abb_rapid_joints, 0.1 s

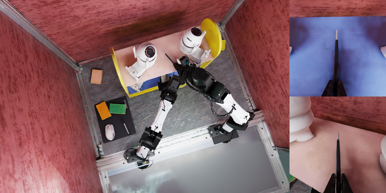R joints 36 107 132 -51 10 5, 424 -25 436, 82 37 -44, 42 -91 2, 7. L joints -41 116 98 -34 -29 -32, 441 20 173, 72 1 -70, 1 -100 -1, 6. Camera 186 209 1328, 14 -4 -99, -29 -96 0
T_ROB_R: MoveAbsJ [36.4,106.7,132.3,-51.4,10.2,5.1], vmax, fine, tool0;
T_ROB_R: g_MoveTo 6.6;
T_ROB_L: MoveAbsJ [-41.2,115.6,97.7,-34.5,-29.1,-32.2], vmax, fine, tool0;
T_ROB_L: g_MoveTo 6.3;

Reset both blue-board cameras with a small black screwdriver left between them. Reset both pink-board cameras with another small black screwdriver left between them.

T_ROB_R: MoveAbsJ [36.1,110.4,134.6,-49.7,9.6,5.3], vmax, fine, tool0;
T_ROB_R: g_MoveTo 0.0;
T_ROB_L: MoveAbsJ [-40.5,117.0,96.5,-31.0,-29.0,-31.3], vmax, fine, tool0;
T_ROB_L: g_MoveTo 0.0;
